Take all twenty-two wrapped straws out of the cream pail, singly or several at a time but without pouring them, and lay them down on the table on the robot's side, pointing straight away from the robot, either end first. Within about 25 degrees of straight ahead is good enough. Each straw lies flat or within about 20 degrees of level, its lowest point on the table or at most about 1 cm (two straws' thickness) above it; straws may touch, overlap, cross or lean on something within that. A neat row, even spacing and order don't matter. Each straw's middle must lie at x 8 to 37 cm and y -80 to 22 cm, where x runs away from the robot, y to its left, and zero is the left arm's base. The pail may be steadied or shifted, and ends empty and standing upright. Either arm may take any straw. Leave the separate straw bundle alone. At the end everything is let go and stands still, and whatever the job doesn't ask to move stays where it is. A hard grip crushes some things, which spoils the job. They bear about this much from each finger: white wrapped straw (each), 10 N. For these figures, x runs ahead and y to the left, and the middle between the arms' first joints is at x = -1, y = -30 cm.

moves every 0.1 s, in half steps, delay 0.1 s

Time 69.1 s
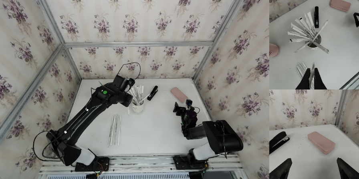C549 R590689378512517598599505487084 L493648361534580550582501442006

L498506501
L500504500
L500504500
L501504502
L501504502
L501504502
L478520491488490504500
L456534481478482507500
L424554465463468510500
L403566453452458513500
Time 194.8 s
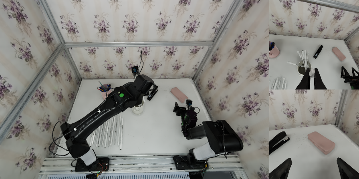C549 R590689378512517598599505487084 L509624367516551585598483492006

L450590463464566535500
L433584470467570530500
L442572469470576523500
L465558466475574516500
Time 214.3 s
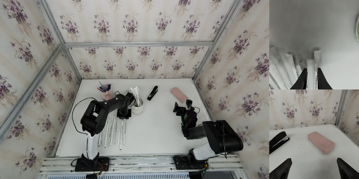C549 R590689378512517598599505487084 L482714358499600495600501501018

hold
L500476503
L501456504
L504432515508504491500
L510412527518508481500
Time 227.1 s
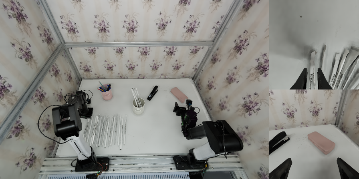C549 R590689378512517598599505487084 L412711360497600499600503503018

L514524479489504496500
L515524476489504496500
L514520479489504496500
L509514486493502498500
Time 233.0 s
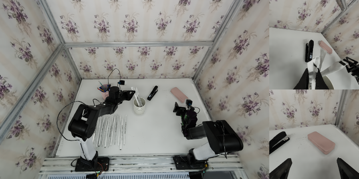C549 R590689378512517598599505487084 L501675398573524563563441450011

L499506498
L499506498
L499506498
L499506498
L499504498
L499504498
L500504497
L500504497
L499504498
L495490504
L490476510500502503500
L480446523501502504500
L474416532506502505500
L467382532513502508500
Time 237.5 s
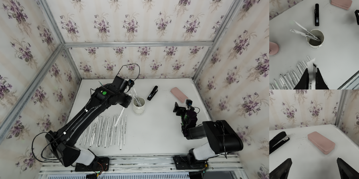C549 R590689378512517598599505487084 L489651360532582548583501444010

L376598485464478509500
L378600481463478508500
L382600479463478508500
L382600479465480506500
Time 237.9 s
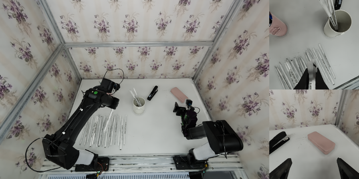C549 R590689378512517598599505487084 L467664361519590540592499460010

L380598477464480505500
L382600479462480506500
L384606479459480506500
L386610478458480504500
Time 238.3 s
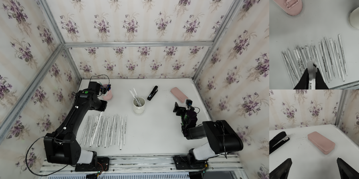C549 R590689378512517598599505487084 L445676360509596528597498476010

L383610477459480506500
L380606480462480506500
L383606480462480506500
L384606482465480506500
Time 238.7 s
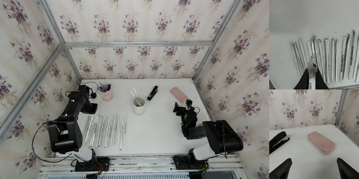C549 R590689378512517598599505487084 L425691359504599511600498491010

L410604487472484506500
L433596497479488506500
L465580504488496504500
L485570504493498500500
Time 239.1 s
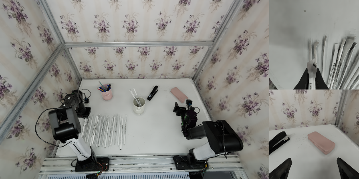C549 R590689378512517598599505487084 L410706358500600498600500501010

L497546500494500499507
L501534492493500498507
L505528486492500496505
L506526481491500494500
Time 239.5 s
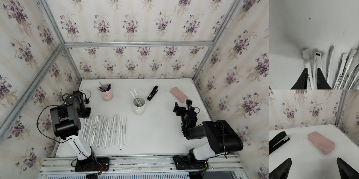C549 R590689378512517598599505487084 L408711360498600499600502500017

L509526478489498496500
L508526477488498494500
L508522477489498496500
L505514484492498496500
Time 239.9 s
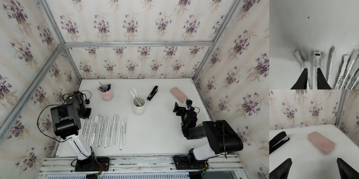C549 R590689378512517598599505487084 L408713359498600497600502500017

L504504489
L502500493
L504500495
L502500496
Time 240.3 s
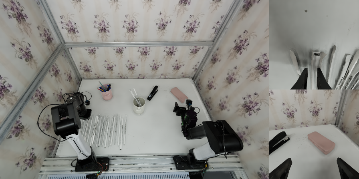C549 R590689378512517598599505487084 L409714358499600495600501500017

hold
hold
hold
hold
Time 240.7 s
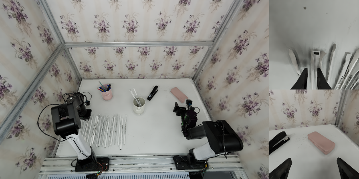C549 R590689378512517598599505487084 L409714358499600494600501500017

L501478502
L502458503503498500500
L521426512510496497500
L538400524522492496500
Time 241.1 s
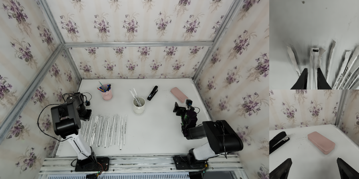C549 R590689378512517598599505487084 L409713356500600492600500501017

L574380539540486490500
L604374549551482485500
L629378556557478480500
L637390553559474476500
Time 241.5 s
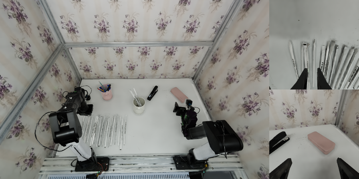C549 R590689378512517598599505487084 L419697361503600509600496507017

L639404556558470474500
L637408563558470474500
L635418571556470475500
L635428574555470477500
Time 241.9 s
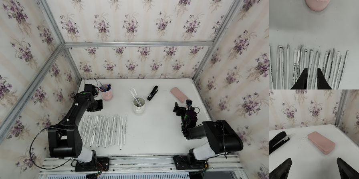C549 R590689378512517598599505487084 L442684366511594533598484514017

L633440575553470481506
L630442578553470481506
L628440581554470482505
L627440583553470481500
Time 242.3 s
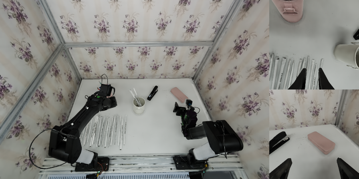C549 R590689378512517598599505487084 L465679373515585550595473518023

L625444584551470482500
L623434585553470481500
L608422581553472481500
L591420575550476480500
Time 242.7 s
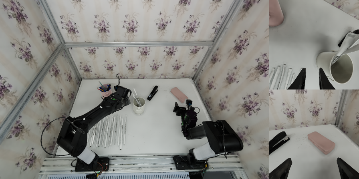C549 R590689378512517598599505487084 L486680380513576563592467521024

L552428556540480483500
L526438541530486487500
L512444529523490490500
L511448524521494492500
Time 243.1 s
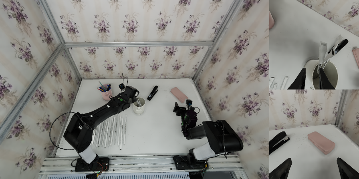C549 R590689378512517598599505487084 L493677385511569572589461524024

L514452522520496493500
L516454521517498492500
L515460516515498494500
L511470512511500494500
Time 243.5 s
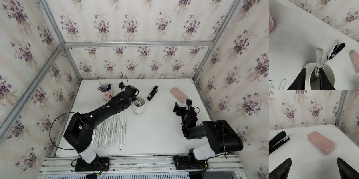C549 R590689378512517598599505487084 L494673387510565576587458524024

L505486504506500498500
L500496500
hold
hold
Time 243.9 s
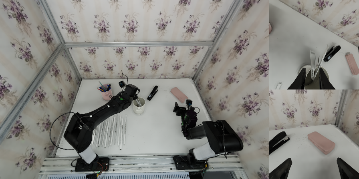C549 R590689378512517598599505487084 L495671389511561578587455523024

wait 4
L502508509
L503516518
L507526532
L510538547
L510540550
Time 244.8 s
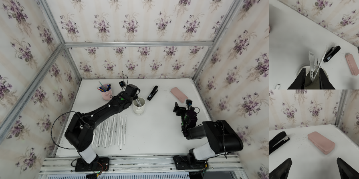C549 R590689378512517598599505487084 L496672390511561578587455523024

L507534550
L504518535500502497485
L505506524500504497485
L504502515500504497493
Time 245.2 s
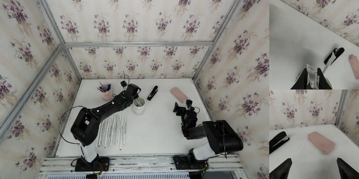C549 R590689378512517598599505487084 L496677395510562578587456523014

L502504513
L502504513
L501504512
L503504510
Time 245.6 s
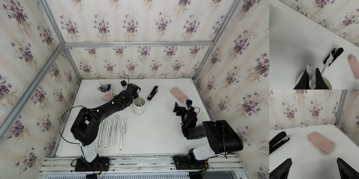C549 R590689378512517598599505487084 L497677396512562578587456522011

L502506506
L501506502
L500506500
L499506498
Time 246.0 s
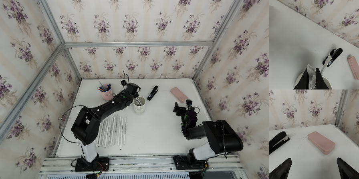C549 R590689378512517598599505487084 L497677397513561578586455522011

L499504498
L499504498
L499504498
L499504498
L499504498
L499504498
L499504498
L499504498
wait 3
L491488502
L484472505500498503500
L470442513
L457414520504500505500
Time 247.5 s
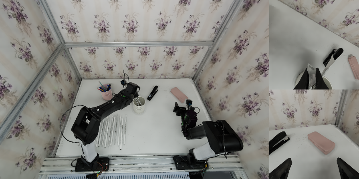C549 R590689378512517598599505487084 L496676398512562577587456522010

L446386525505500506500
L438372521506502508500
L434358519505504506500
L431358514502504506500
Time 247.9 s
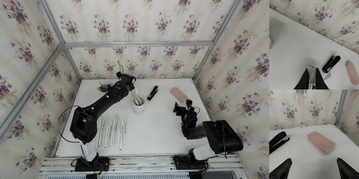C549 R590689378512517598599505487084 L488661404509561579587457523010

L430360510499506506500
L434372505498510507500
L454414475490522513500
L471452447483532520500
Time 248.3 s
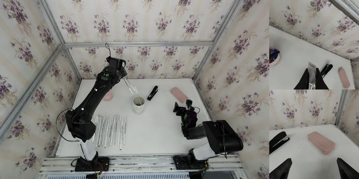C549 R590689378512517598599505487084 L476634410509555583587455520010

L504490405480548530500
L527500375482560536500
L545512357486568538500
L559516351492572536500
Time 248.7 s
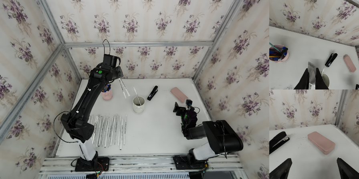C549 R590689378512517598599505487084 L474633399516565574595469507010

L574534358495574536500
L576552368495574536500
L575560379495572536500
L570558383496570535500
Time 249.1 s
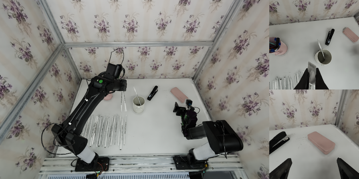C549 R590689378512517598599505487084 L485640378528574561595487473010

L557544400499560528500
L544530412501552522500
L523510443504534512500
L508498467504518505500
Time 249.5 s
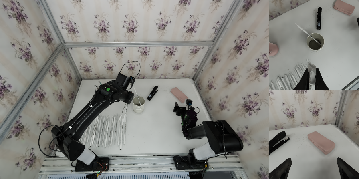C549 R590689378512517598599505487084 L494650364532581549584499446010

L500488480504510499500
L500486483503506498500
L500486483503504498500
L500486483
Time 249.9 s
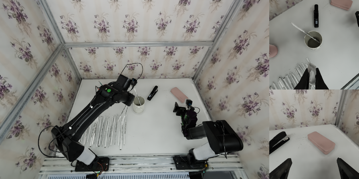C549 R590689378512517598599505487084 L495651363533582548582501442010

L499488486
L500494490
L502500496
L502506499
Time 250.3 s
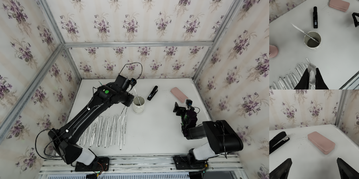C549 R590689378512517598599505487084 L495648361534580549581501441010

L503504500
L501504502
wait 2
L470518500494494502500
L440534497488488504500
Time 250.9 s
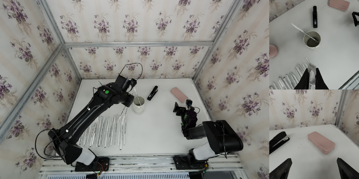C549 R590689378512517598599505487084 L495649361534581548581501441010

L398552494479480506500
L368556494476474508500
L357560489472474509500
L360566482469476508500
